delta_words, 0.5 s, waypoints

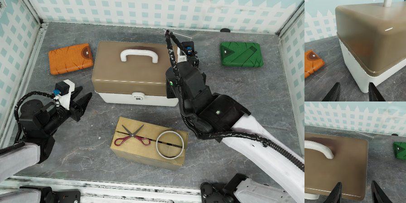R 84 541 325, -7 54 84, 100 0 9, 39. L -233 676 319, 55 25 80, 83 -1 -56, 43. Camera 807, 1 92 39, 100 -1 0

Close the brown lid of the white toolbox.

R right 0 open 2 L right 34 down 43 away 3 tipaway 4 cw 5 tipright 4 open 5
